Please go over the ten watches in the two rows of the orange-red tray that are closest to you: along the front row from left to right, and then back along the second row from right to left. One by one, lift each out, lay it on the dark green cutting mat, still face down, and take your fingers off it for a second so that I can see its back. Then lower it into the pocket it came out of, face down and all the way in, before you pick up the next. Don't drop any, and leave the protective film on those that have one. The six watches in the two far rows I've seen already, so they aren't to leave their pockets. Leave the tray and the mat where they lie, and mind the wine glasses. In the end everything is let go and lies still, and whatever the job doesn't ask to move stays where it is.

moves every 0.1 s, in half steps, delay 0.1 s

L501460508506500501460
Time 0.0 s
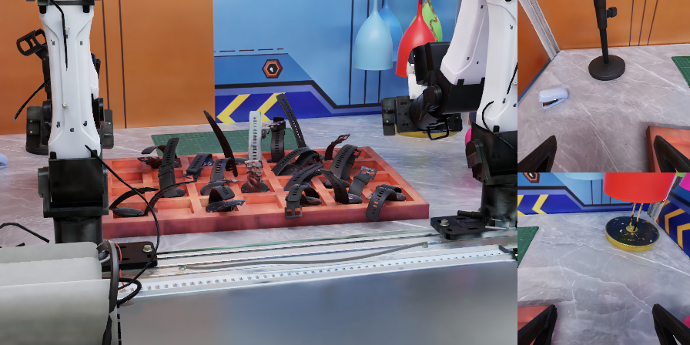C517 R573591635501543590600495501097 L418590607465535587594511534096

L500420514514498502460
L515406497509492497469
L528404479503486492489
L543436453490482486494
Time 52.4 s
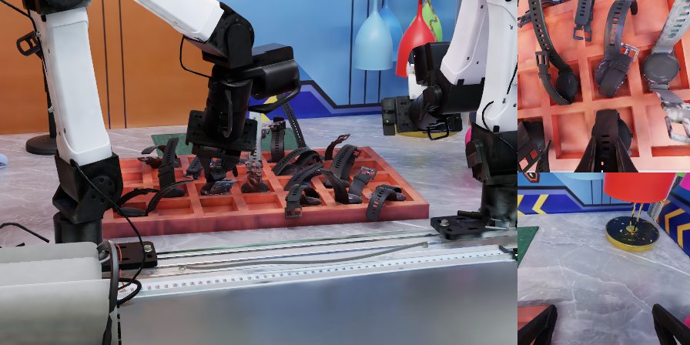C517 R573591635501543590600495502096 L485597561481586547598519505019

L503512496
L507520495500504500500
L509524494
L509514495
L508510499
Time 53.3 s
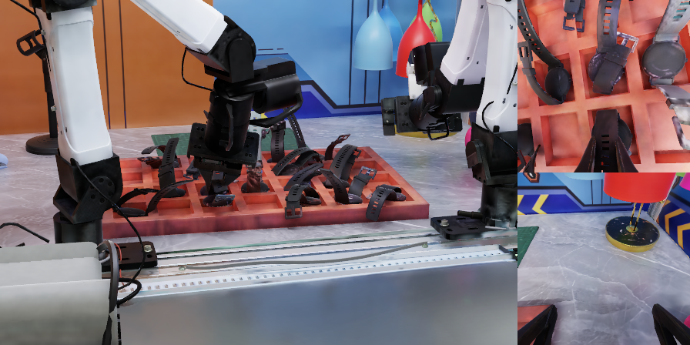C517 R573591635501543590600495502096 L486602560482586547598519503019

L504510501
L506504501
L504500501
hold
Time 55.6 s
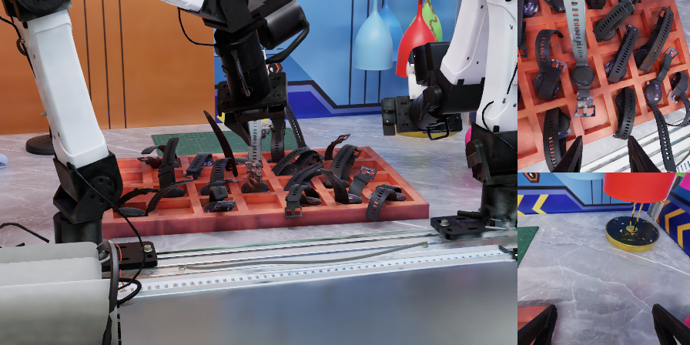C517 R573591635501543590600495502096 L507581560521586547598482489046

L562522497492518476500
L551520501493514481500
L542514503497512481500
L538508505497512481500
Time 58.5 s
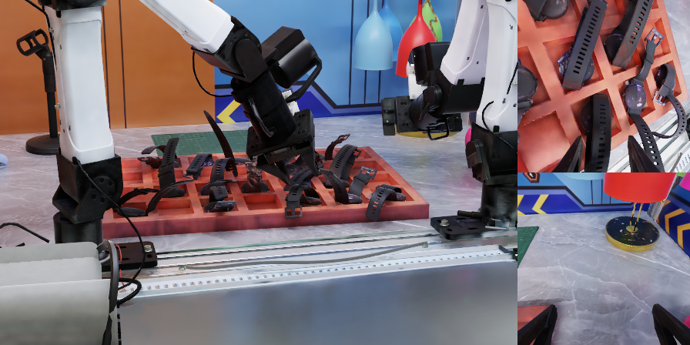C517 R573591635501543590600495502096 L520597562538584538592467481046

L506514503
L504518503
L502518502
L500518502
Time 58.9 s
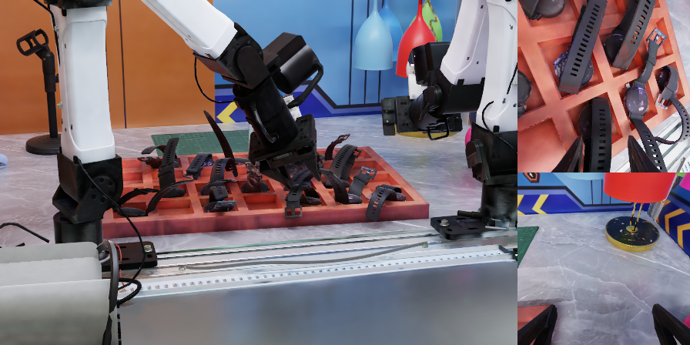C517 R573591635501543590600495502096 L521599563539584539592466481046

L502518502
L500514500
L500510500
L500504500
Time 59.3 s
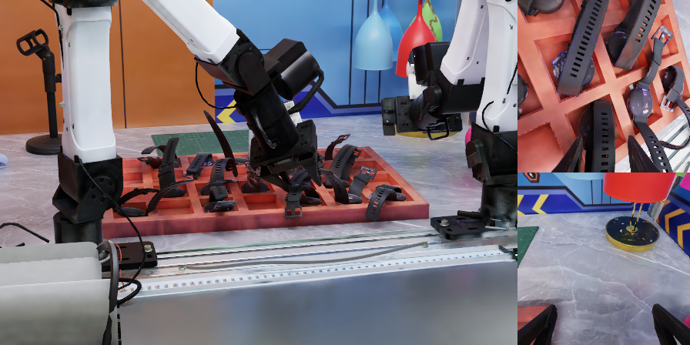C517 R573591635501543590600495502096 L522601563539584539592466481046

L498504498
L498504498
L498504498
L496504497
L496504497
L498504498
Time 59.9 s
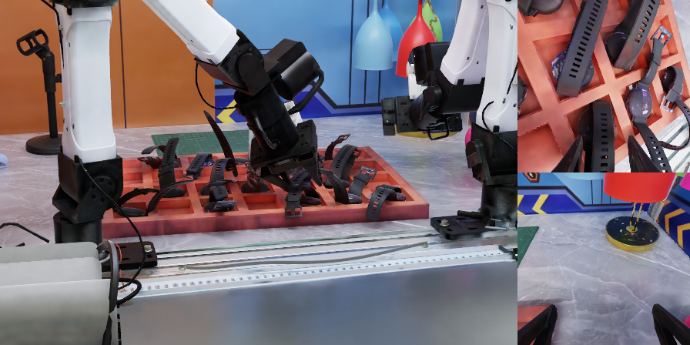C517 R573591635501543590600495502096 L522601563539583539592466481046

hold
hold
hold
L500500500502500498468
L500500500502500500468
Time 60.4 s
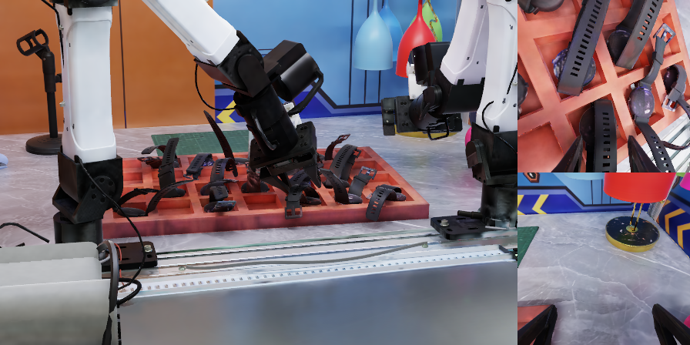C517 R573591635501543590600495502096 L521602563539584539592466481038

L500500500500500500483
hold
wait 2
L509456506505500495506
L518414511508500487500
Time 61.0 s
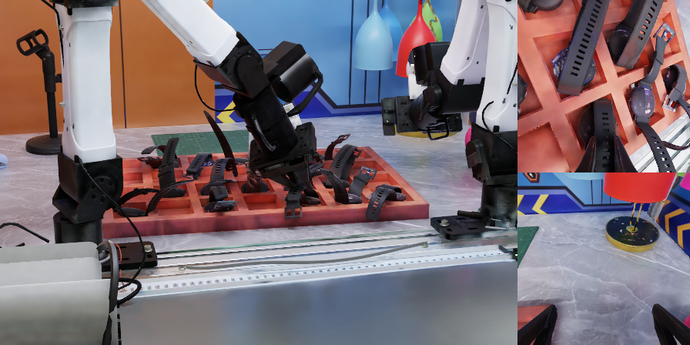C517 R573591635501543590600495502096 L521602563539584539592466481019

L511376520508500489500
L505344529510500488500
L486354546507500493500
L464382557
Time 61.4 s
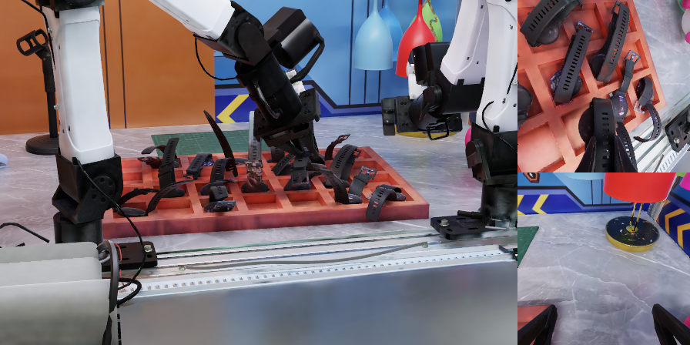C517 R573591635501543590600495502096 L524586567543580542590462480019

L455420559495500507500
L458440556492502511500
L466440555492506509500
L468440555493506507500
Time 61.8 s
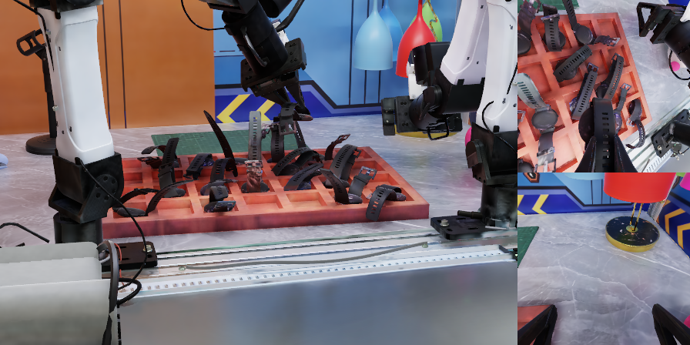C517 R573591635501543590600495502096 L518571579541580544591463483019

L468438557495506505500
L468438555495506503500
L470446556496506501500
L470456556496504501500
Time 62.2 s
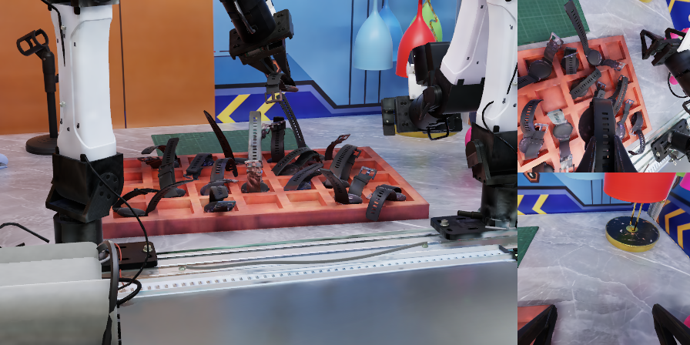C517 R573591635501543590600495502096 L512562591538581544592465485019

L469470560498502500500
L471480564498502500500
L472494566498500500500
L473502570500500498500
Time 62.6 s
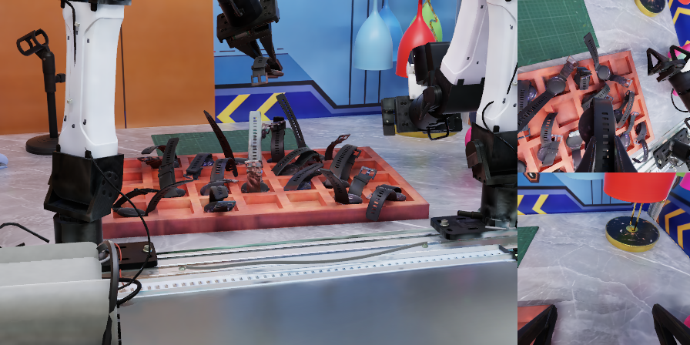C517 R573591635501543590600495502096 L507559603536583544593466488019

L475508571500500498500
L475508573503498496500
L478504579503498494500
L478502579505498495500
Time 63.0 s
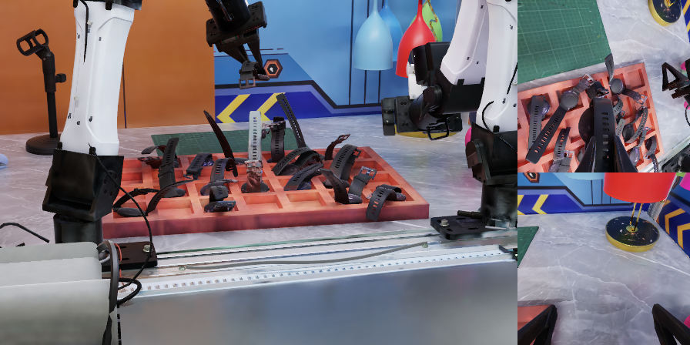C517 R573591635501543590600495502096 L501563614533584543594467492019

L479500584507498493500
L478504581507498495500
L480508582507498493500
L482512582509500494500
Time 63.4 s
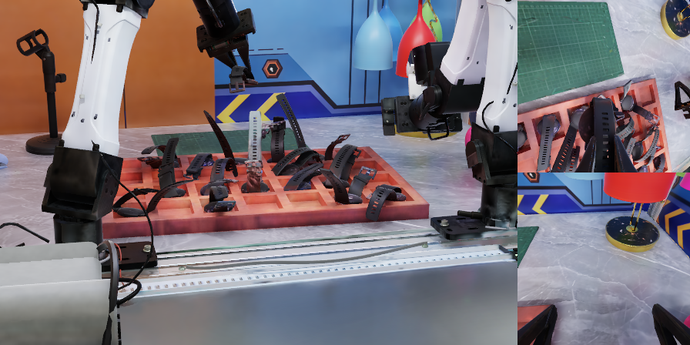C517 R573591635501543590600495502096 L496568626531584543594467496019

L484518580509500494500
L484522578509500494500
L487526577511502494500
L485530575511502494500
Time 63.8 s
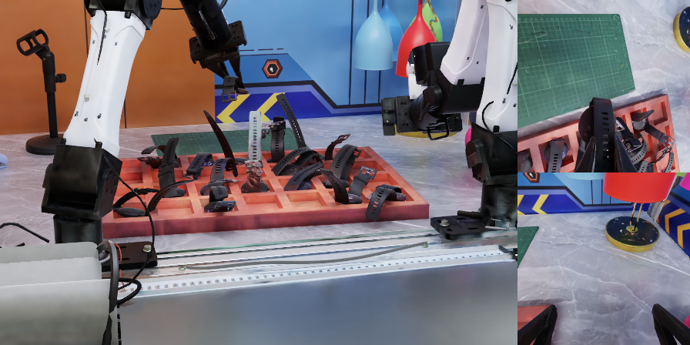C517 R573591635501543590600495502096 L491575637531584544594467498019

L485534575509502494500
L485534575509502494500
L485536573511504494500
L486538569509504494500
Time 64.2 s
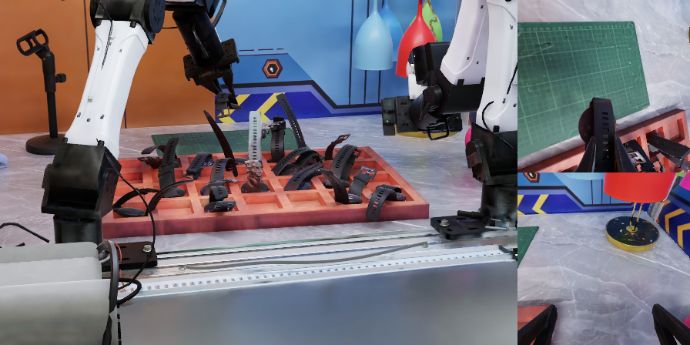C517 R573591635501543590600495502096 L488585647530584545594467499019

L488540559509504495500
L493536550507504495500
L496528536507504495500
L500518524507502495500
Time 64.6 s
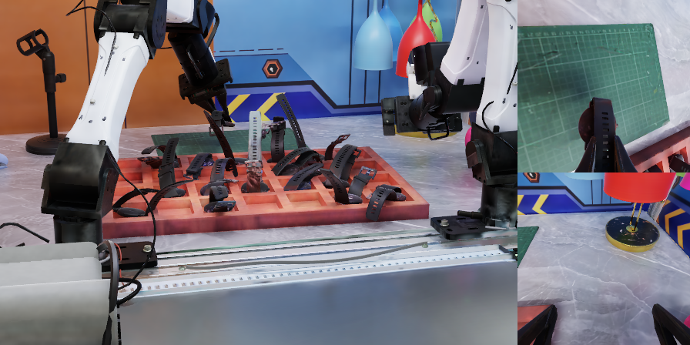C517 R573591635501543590600495502096 L485595653530585544594467499019

L501510516507502495500
L502510513505502495500
L501518506
L499518504501502496500
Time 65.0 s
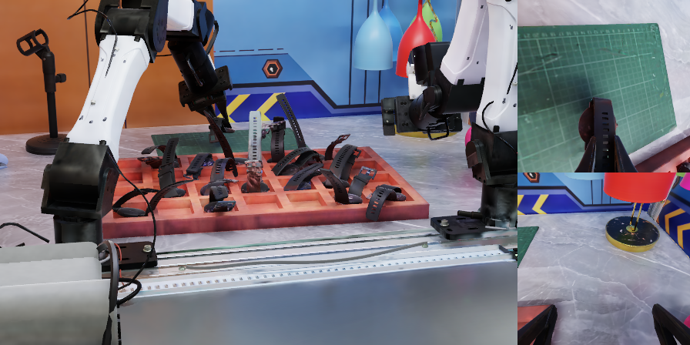C517 R573591635501543590600495502096 L485598655530584545594467499019

L499520504
L501520506
L501522506
L501524506
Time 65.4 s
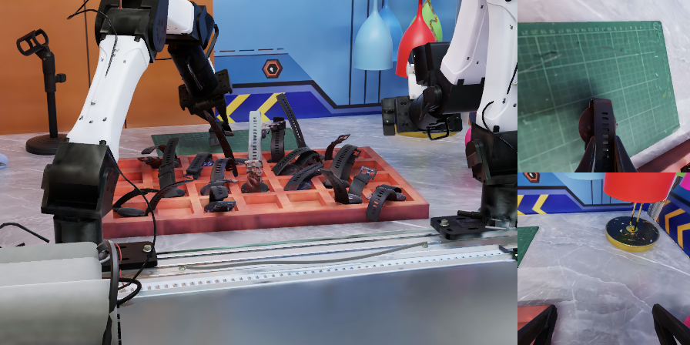C517 R573591635501543590600495502096 L485600655530584545594467498019

L499522504
L501514506
L501508506
L501506506
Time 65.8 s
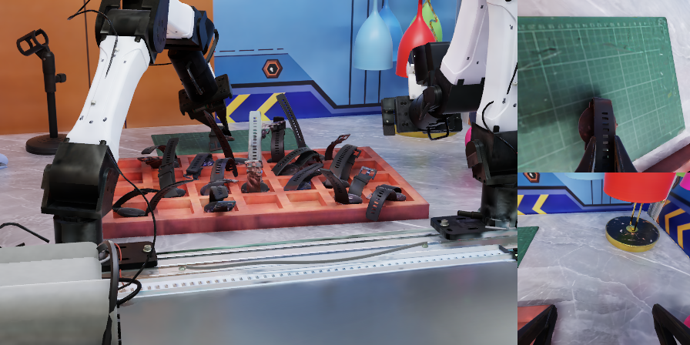C517 R573591635501543590600495502096 L485602655530584545594467499019

L501506506
L501506506
L499506504
L500504502
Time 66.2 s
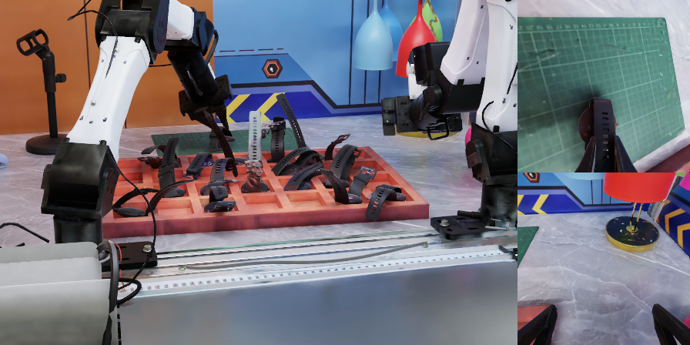C517 R573591635501543590600495502096 L485602655531584545594466498019

hold
hold
hold
hold
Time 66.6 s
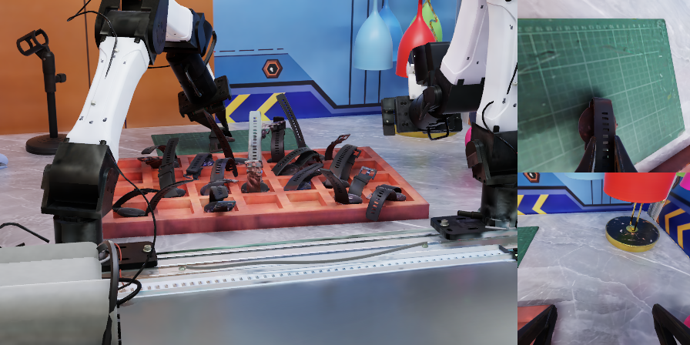C517 R573591635501543590600495502096 L485603656532583545594465498019

hold
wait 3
L500498500500500500528
L500498500500500500528
L500498500500500500516
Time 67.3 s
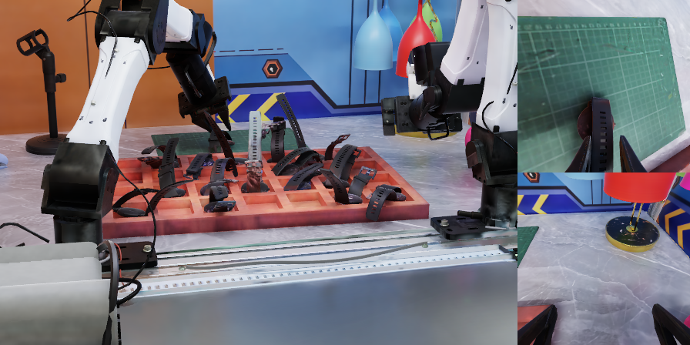C517 R573591635501543590600495502096 L485603655532583545594465498038

hold
hold
hold
L501462506506500499515
L502424513513500496515
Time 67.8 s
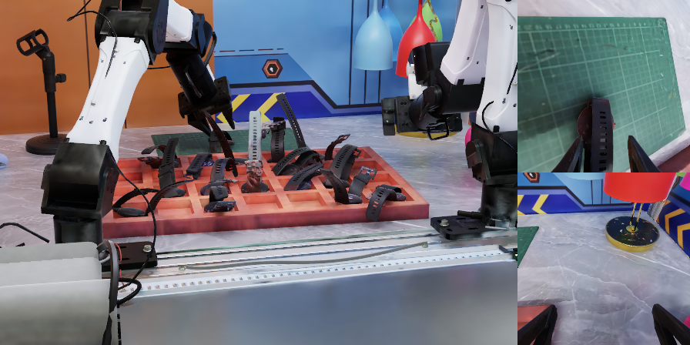C517 R573591635501543590600495502096 L485603655532583545594465498049

L501390504515500497522
L499356496517500497515
L497346485517500497508
L495346481515500497500
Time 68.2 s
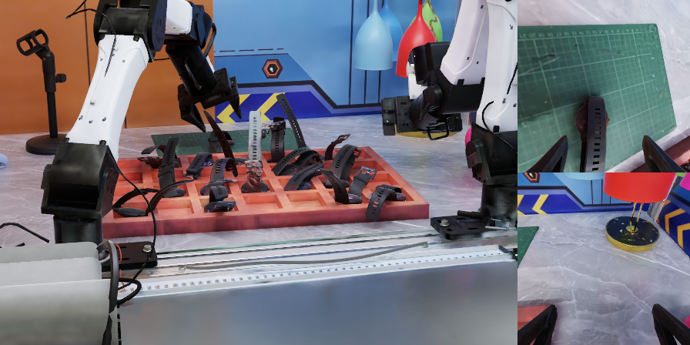C517 R573591635501543590600495502096 L485596655533582546594465497074

L496406487509500497500
L497468495
L496528497496500501500
L498558500491500503500
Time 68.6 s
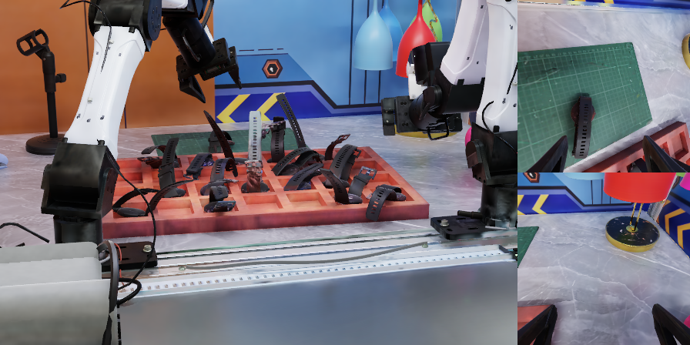C517 R573591635501543590600495502096 L485584654534580550593464495075

L498554502491500503500
L497562504491500503486
L498562502491500503486
L497556504494500501492
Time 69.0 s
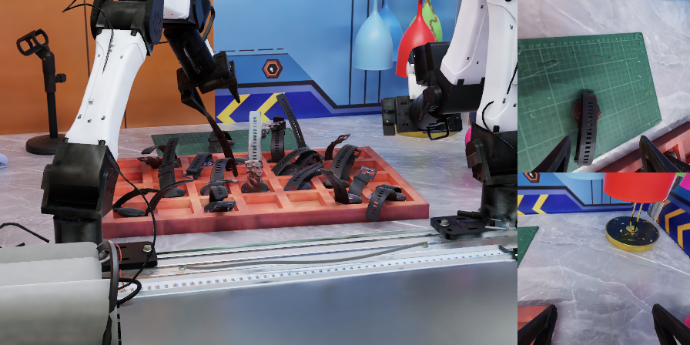C517 R573591635501543590600495502096 L485591654533582547593464496065

L497546504
L499540504498498502485
L499536504498498502485
L499532506498498502493
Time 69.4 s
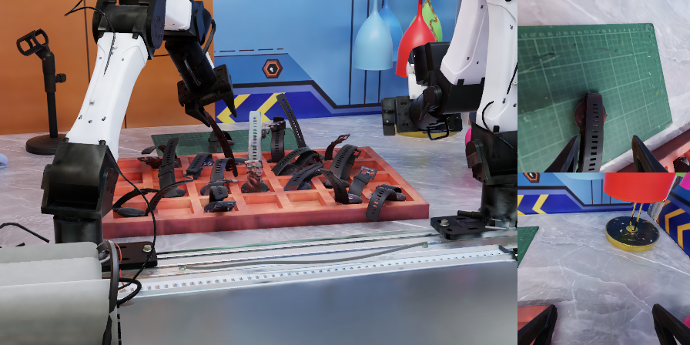C517 R573591635501543590600495502096 L485597654533583545594465497050

L497534506
L497530504
L497528504
L499528504
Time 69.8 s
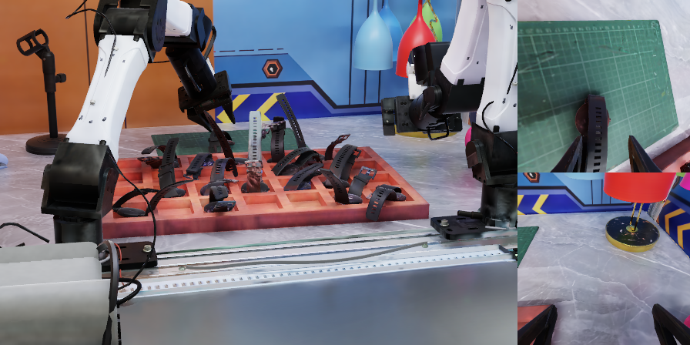C517 R573591635501543590600495502096 L485600655533583545594465497047

L497530504
L498528502
L498524500
L498520500
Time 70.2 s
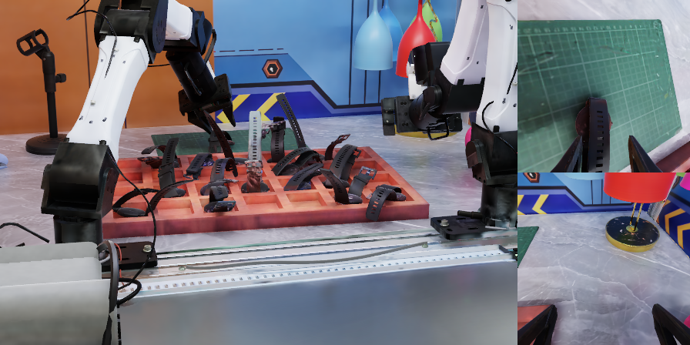C517 R573591635501543590600495502096 L485602655533583545594465497047

L498516500
L498516500
L498518500
L498516500
L498512500
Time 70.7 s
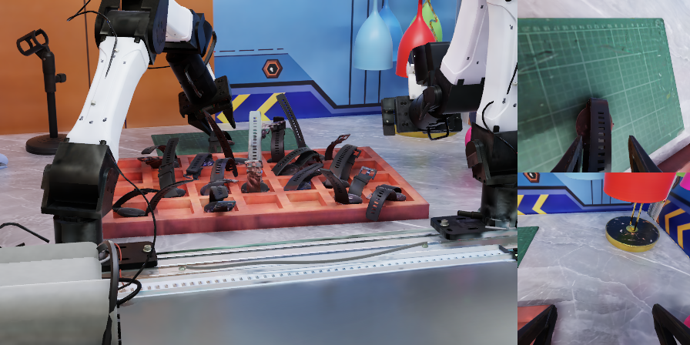C517 R573591635501543590600495502096 L485603655533583545594465497047

hold
hold
hold
L500498500500500500467
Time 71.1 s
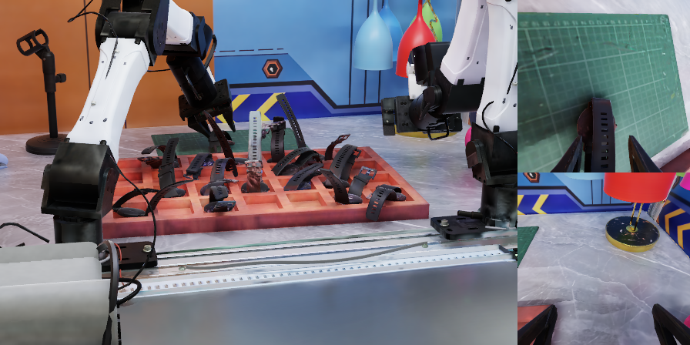C517 R573591635501543590600495502096 L485604655532584544594465497047

L500498500500500500467
L500498498500500500483
hold
hold
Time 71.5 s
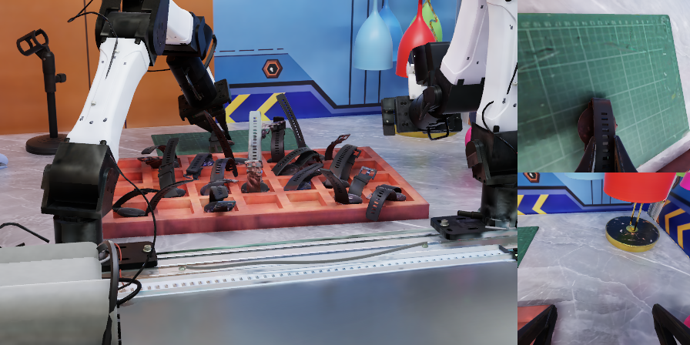C517 R573591635501543590600495502096 L485604655532584544594465497019

hold
L505454505509500497506
L510410512517502497500
L517372497517502497500
L525334482517504495500
L520340487517504495500
L526350470515504495500
L527380448509504497500
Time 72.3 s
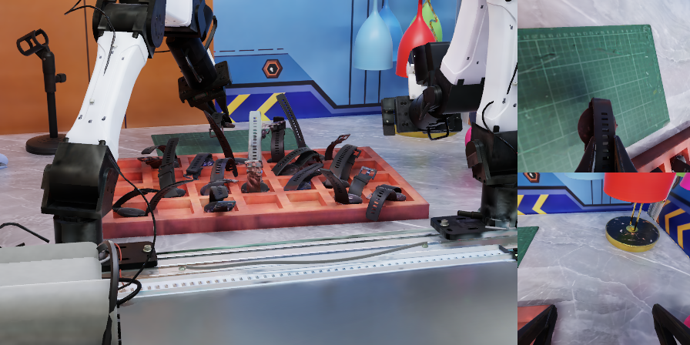C517 R573591635501543590600495502096 L485593654532582547594465496019

L528398424
L532400412498502500500
L531394414
L529390416505502497500
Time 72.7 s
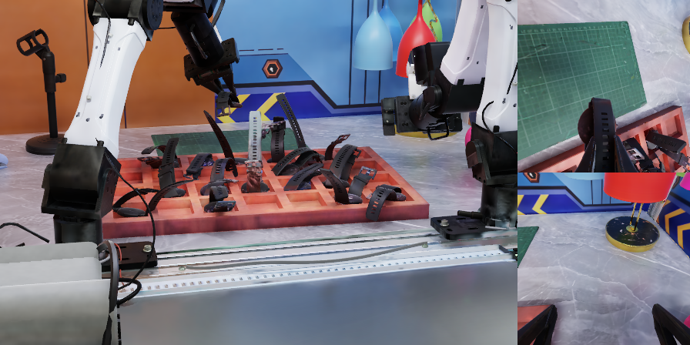C517 R573591635501543590600495502096 L490581644533583545594465495019

L527400415505502497500
L525410417504502499500
L527424417502504498500
L527436413
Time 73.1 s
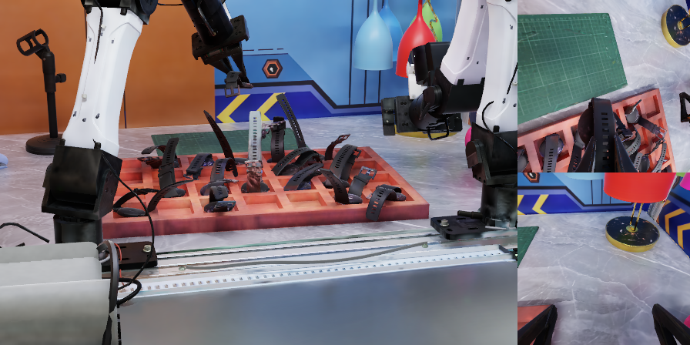C517 R573591635501543590600495502096 L495570631535582545593465493019

L528444409502506498500
L528446409504506499500
L528444411507506497500
L527444413507506497500
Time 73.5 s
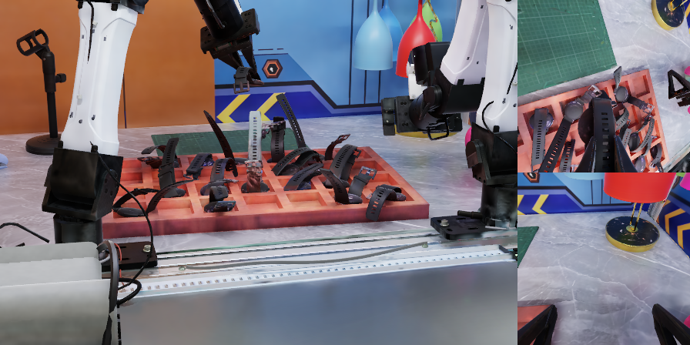C517 R573591635501543590600495502096 L500566618536584542593465490019

L527444413507506497500
L527446413505506497500
L528456411505504497500
L526464411505504497500
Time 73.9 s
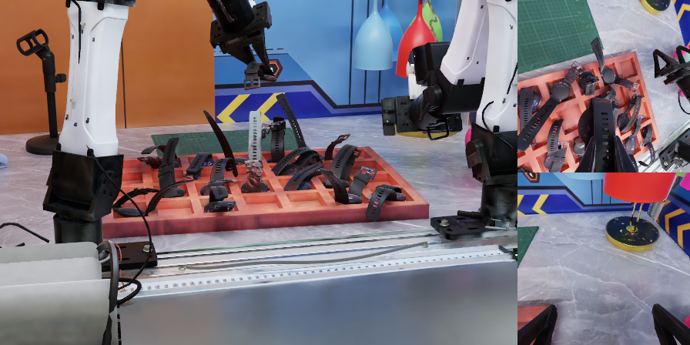C517 R573591635501543590600495502096 L505562604538583541593465485019

L527484415505502495500
L528496422507502495500
L528508432507500493500
L528512442510498492500
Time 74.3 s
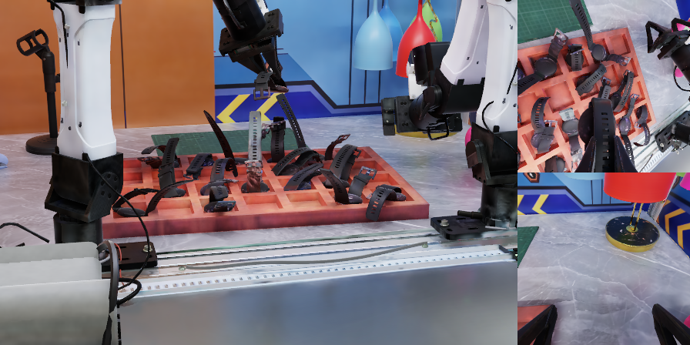C517 R573591635501543590600495502096 L510564589538585537592466482019

L529516450512496490500
L528518454512496490500
L532520459512496490500
L531520461512496488500
